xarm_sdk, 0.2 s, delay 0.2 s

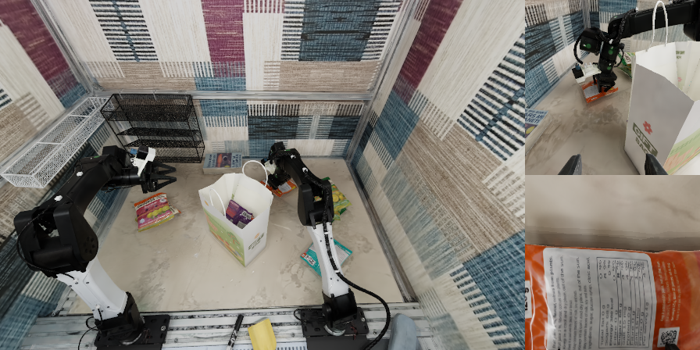R 547 -171 29, 25 8 -96, 61 -78 9, 58. L 395 213 272, 24 -95 -20, -97 -24 1, 44. Camera -109 -69 807, 68 -3 -73, -4 -100 1
right.set_servo_cartesian([547.3, -171.0, 29.2, 174.5, -14.4, 39.5])
right.set_gripper_position(533)
left.set_servo_cartesian([394.7, 213.4, 272.0, 175.9, -78.4, -71.9])
left.set_gripper_position(409)

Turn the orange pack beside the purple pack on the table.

right.set_servo_cartesian([548.8, -184.9, 6.3, 169.6, -9.6, 60.9])
right.set_gripper_position(531)
left.set_servo_cartesian([394.6, 213.3, 272.2, 176.4, -78.5, -72.4])
left.set_gripper_position(417)
